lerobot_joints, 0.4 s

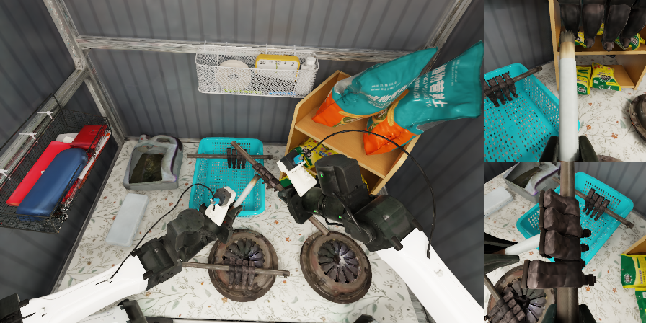R joints 36 75 89 -54 -4 -5, 281 -80 343, 55 52 -65, 69 -72 0, 16. L joints -48 62 40 8 -10 0, 279 44 258, 77 -59 -26, -61 -79 -1, 14. Camera -47 17 871, 62 2 -78, 6 -100 2
{"right_j1.pos": 36.2, "right_j2.pos": 75.1, "right_j3.pos": 89.2, "right_j4.pos": -53.9, "right_j5.pos": -4.5, "right_j6.pos": -4.9, "right_grip.pos": 17, "left_j1.pos": -47.5, "left_j2.pos": 62.5, "left_j3.pos": 40.0, "left_j4.pos": 7.7, "left_j5.pos": -10.5, "left_j6.pos": -0.4, "left_grip.pos": 16}

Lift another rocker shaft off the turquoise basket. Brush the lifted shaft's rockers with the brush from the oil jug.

{"right_j1.pos": 36.2, "right_j2.pos": 75.1, "right_j3.pos": 89.2, "right_j4.pos": -53.9, "right_j5.pos": -4.5, "right_j6.pos": -4.9, "right_grip.pos": 0, "left_j1.pos": -47.8, "left_j2.pos": 57.4, "left_j3.pos": 40.1, "left_j4.pos": 6.9, "left_j5.pos": -10.2, "left_j6.pos": -0.2, "left_grip.pos": 0}
